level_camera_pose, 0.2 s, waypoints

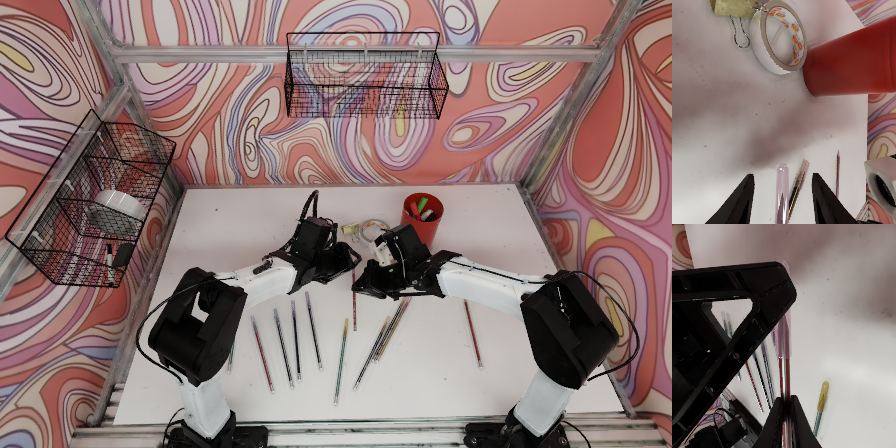R 48 774 430, -69 70 17, 71 70 -1, 5. L 36 775 504, 62 65 45, 71 -70 3, 43. Camera 875, 0 78 63, 100 0 0
R512694358431570517571570499005 L509694376562565545571430503043

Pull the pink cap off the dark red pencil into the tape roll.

R512694357431571517572570499000 L509694376562565545572430502044
